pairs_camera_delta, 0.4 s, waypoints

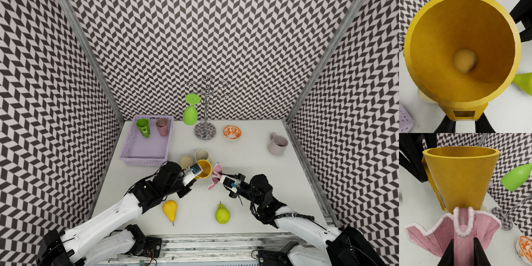R 95 195 757, -77 -31 56, 44 -89 12, 18. L -31 196 740, 58 0 82, 53 76 -38, 23. Camera 879, 1 -63 -77

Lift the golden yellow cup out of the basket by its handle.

R: position x=+36 y=+14 z=-27 rotation rx=-0.7 ry=+3.0 rz=+0.6 grip=-18 | L: position x=+8 y=+0 z=-10 rotation rx=+0.3 ry=+1.7 rz=-2.8 grip=-23
